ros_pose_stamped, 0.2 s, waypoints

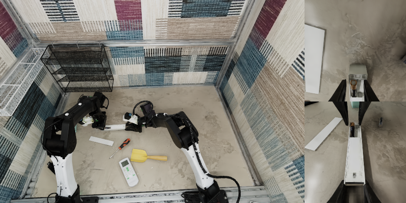R 406 87 12, 0 88 -47, 100 0 0, 28. L 400 231 38, 1 0 -100, 100 1 1, 28. Camera -113 -54 891, 63 -2 -78, -5 -100 -1
right_pose: {position: {x: 0.4061, y: 0.0874, z: 0.0124}, orientation: {x: -0.604, y: -0.608, z: -0.365, w: 0.365}}
right_gripper: {position: 0.0278}
left_pose: {position: {x: 0.4004, y: 0.2313, z: 0.0379}, orientation: {x: 0.702, y: 0.712, z: 0.001, w: 0.005}}
left_gripper: {position: 0.0276}

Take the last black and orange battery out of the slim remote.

right_pose: {position: {x: 0.4070, y: 0.0846, z: 0.0105}, orientation: {x: -0.612, y: -0.604, z: -0.360, w: 0.361}}
right_gripper: {position: 0.0000}
left_pose: {position: {x: 0.4006, y: 0.2310, z: 0.0381}, orientation: {x: 0.703, y: 0.712, z: 0.001, w: 0.005}}
left_gripper: {position: 0.0228}
